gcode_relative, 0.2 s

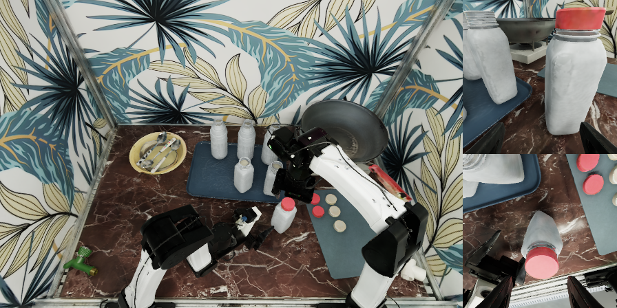R 276 -122 195, 0 0 -100, -31 -95 0, 58. L 266 -55 69, 58 -80 -12, -81 -59 -1, 79. Camera -97 51 884, 61 -1 -79, 0 -100 1

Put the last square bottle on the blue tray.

T1 G91 G1 X0.0 Y0.0 Z0.0 A0.0 B0.0 C0.0 S65.9
T2 G91 G1 X-1.5 Y-4.4 Z-1.5 A0.3 B0.3 C-0.8 S79.9
